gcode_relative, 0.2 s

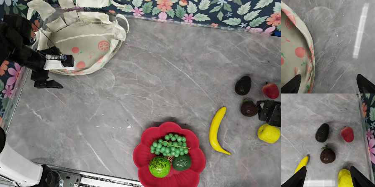R 359 -395 156, 58 -1 -81, -2 -100 0, 80. L 372 335 127, 4 -34 -94, -99 -16 1, 93. Camera 166 1 732, 28 6 -96, 16 -99 -1

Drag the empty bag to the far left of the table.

T1 G91 G1 X0.0 Y0.0 Z0.0 A0.0 B0.0 C0.0 S80.6
T2 G91 G1 X0.0 Y0.5 Z0.1 A0.0 B0.0 C0.0 S93.4
